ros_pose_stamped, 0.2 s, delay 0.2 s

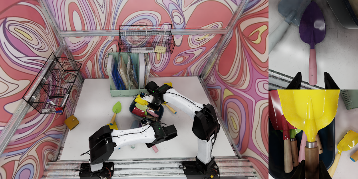R 361 -63 112, 23 4 -97, 82 -54 18, 21. L 144 -23 91, 26 3 -97, 46 -88 10, 38. Camera -102 69 872, 63 1 -78, -1 -100 -2
right_pose: {position: {x: 0.3610, y: -0.0627, z: 0.1123}, orientation: {x: 0.870, y: 0.479, z: 0.113, w: 0.039}}
right_gripper: {position: 0.0210}
left_pose: {position: {x: 0.1436, y: -0.0228, z: 0.0907}, orientation: {x: 0.961, y: 0.242, z: 0.130, w: 0.017}}
left_gripper: {position: 0.0378}

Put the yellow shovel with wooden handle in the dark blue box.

right_pose: {position: {x: 0.3544, y: -0.0593, z: 0.0675}, orientation: {x: 0.887, y: 0.452, z: 0.078, w: -0.060}}
right_gripper: {position: 0.0046}
left_pose: {position: {x: 0.1474, y: -0.0291, z: 0.0411}, orientation: {x: 0.963, y: 0.238, z: 0.129, w: 0.017}}
left_gripper: {position: 0.0390}
